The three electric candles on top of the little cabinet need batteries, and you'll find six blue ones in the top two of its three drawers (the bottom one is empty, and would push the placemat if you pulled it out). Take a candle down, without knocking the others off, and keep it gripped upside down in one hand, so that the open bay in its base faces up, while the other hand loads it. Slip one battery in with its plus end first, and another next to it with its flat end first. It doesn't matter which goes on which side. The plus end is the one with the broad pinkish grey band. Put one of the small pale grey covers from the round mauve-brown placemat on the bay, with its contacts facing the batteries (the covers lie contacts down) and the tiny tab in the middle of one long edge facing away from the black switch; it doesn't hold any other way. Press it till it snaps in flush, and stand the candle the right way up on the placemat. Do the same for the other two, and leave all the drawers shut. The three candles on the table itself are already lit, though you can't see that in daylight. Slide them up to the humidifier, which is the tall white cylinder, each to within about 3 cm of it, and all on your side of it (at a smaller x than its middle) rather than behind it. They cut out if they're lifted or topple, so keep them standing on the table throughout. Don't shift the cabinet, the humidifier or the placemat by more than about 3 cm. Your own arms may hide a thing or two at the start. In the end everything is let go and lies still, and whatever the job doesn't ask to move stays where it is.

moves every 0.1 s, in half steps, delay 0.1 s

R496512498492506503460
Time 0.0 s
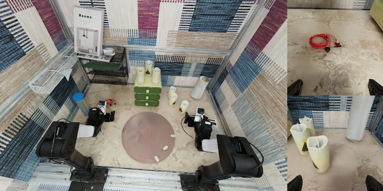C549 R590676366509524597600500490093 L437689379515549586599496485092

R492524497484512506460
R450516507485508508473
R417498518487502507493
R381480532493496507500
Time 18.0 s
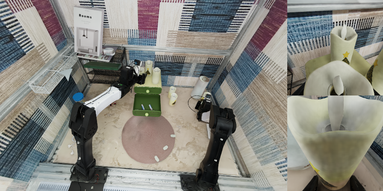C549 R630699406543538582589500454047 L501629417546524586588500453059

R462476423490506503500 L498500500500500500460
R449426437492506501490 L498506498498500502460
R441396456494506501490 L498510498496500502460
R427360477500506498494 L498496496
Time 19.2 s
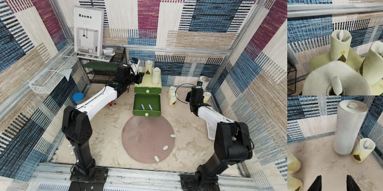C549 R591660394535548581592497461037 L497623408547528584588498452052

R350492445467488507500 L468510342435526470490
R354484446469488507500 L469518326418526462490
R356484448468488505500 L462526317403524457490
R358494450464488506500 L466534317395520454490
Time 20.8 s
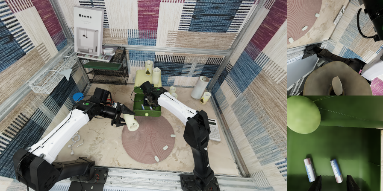C549 R516669382500587550600501497037 L489638329592538490538422550052

R513536487488504497500 L515574424392514481490
R511528487492504497500 L516570436400516484490
R511522489494504497500 L514572442406516489490
R511518489494504497500 L509556453421514492490
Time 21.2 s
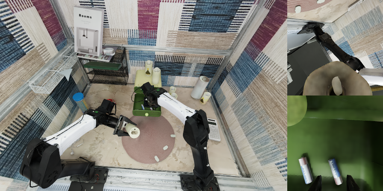C549 R516672382500588547600501497037 L491653320593523472536453580052

R511516489494504497500 L506542461433512493490
R511516489494504497500 L503526468449510493490
R511516489496504496500 L499518468457510494490
R509514491496502496500 L495508470465508495490
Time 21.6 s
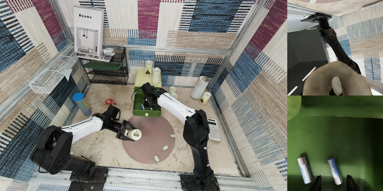C549 R516673381500589546600501497037 L493661318592515464539473588052

R506506495 L493506471469506495490
R502496500 L491500471474504497490
R502496502 L491500471476504496490
R500496502 L491498473478504498490
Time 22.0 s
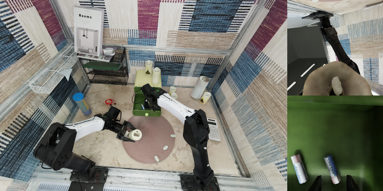C549 R517675380502590544600500496037 L494663317592512462540478589052

R500496502 L491496475480504496490
R500496502 L491494473480504496490
R500496502 L489496473480504496490
R500496502 L492494477482504498490
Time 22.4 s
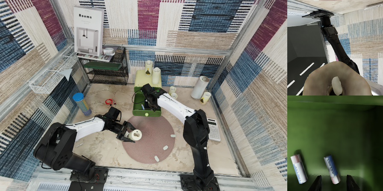C549 R517675380502590544600500496037 L494663317592511461540480589052

R500494502 L494492484490504499490
R500496502 L497494490494502499490
R500496502 L498496496
R500496502 L500496502
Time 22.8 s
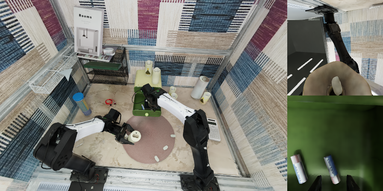C549 R517675380502590544600500496037 L493663314591507459542487590052

R500496502
R500496502
R500496502
R500496502 L500498504
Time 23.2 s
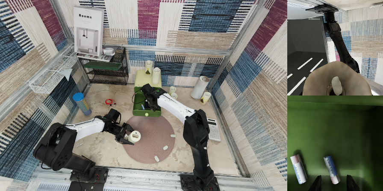C549 R518675380502590544600500496037 L492662313591506459542487590052

R500496502 L500498504
R498496502 L500498504
R498496502
R498496502
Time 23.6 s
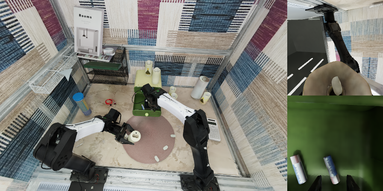C549 R518675380502590544600500496037 L493662314591506459542486590052

hold
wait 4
R498514502498504500500
R497524506496508502500
R497540506494508501500
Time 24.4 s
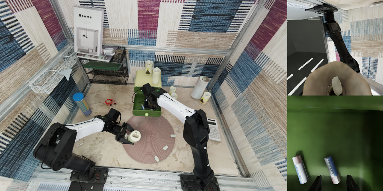C549 R517674380502589545600500496037 L493662314591506459542486590052

R500552502492506501500
R502550500494504499500
R502542498496504500500
R502534498
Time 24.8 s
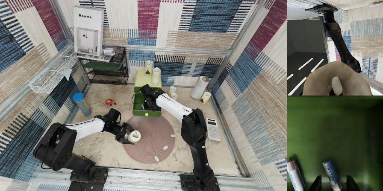C549 R517679381503590543600500493037 L493662314591506459542486590052

R502532496
R500526496
R500522498
R500520498
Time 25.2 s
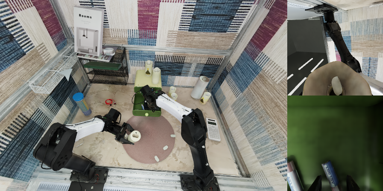C549 R517680381503590543600500492037 L493662314591506459542486590052

R500520498
R500522496
R502522498
R500520496
R502520496
R502518496
R500510498
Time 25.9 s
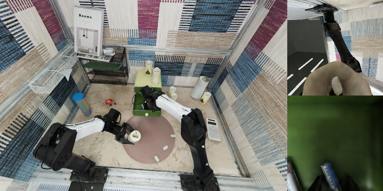C549 R517682381504591542600500492037 L493662314591506459542486590052

hold
hold
hold
R498500500498500500463
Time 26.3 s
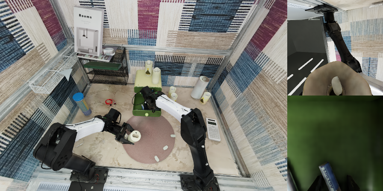C549 R518682381504591542600499491037 L493662314591506459542486590052

R498500500498500500463
R500500498498500500486
R502500496498498498488
R503502494496498498488
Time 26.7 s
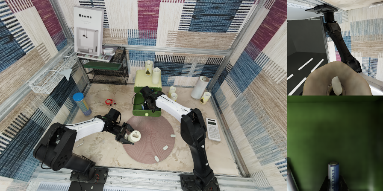C549 R517682381504591542600500491014 L493662314591506459542486590052

R505502489494500497488
R507490485494500497490
R508478483494500497490
R512460483495500494490
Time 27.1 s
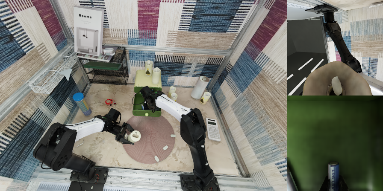C549 R518682381505591540600499491014 L493662314591506459542486590052

R513442485
R509410485506500495490
R507386485512500497490
R500366482516500500490
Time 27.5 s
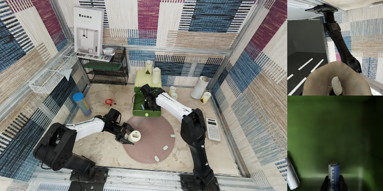C549 R519677379507592538600496491014 L493662314591506459542486590052

R496356478517500504490
R491362455507502513490
R493370432496506524490
R496370402482510540490
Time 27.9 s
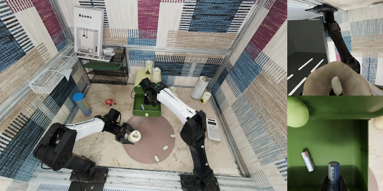C549 R518664379505591541600499490014 L493662314591506459542486590052

R494364378471514555490
R486356361465516568490
R481352349459518576490
R476366344454518579490
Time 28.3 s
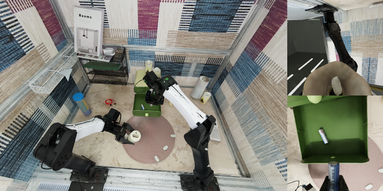C549 R515646364484594529596522482013 L493662314591506459542486590052

R474382344447518578490
R470404346441516574490
R467422347435512571490
R463438355430510567490
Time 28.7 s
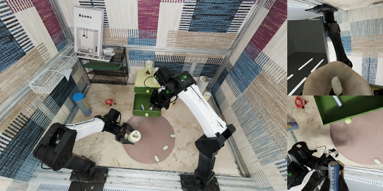C549 R512631343454588510580547463013 L493662314591506459542486590052

R460442363428508567490
R460444377428506565490
R460444385430502565490
R462450401434500561490
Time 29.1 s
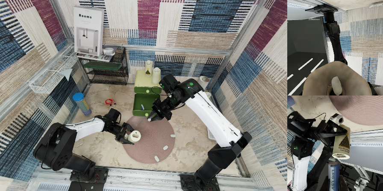C549 R508629326435575485566546441013 L493662314591506459542486590052

R467460411435498557490
R469468433448496547490
R471474447460496540490
R472480459475494531490
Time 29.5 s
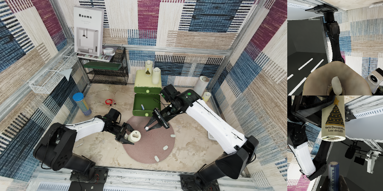C549 R504630313420549464554531422013 L493662314591506459542486590052

R474486460486494523490
R480480462496492519490
R486476465500492516490
R495470472504494516490
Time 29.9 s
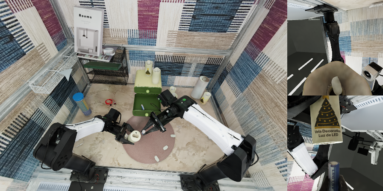C549 R500634310418541460553525419014 L493662314591506459542486590052

R499470474504494516490
R501470474503494514490
R501468474503494514490
R501468474503494514490
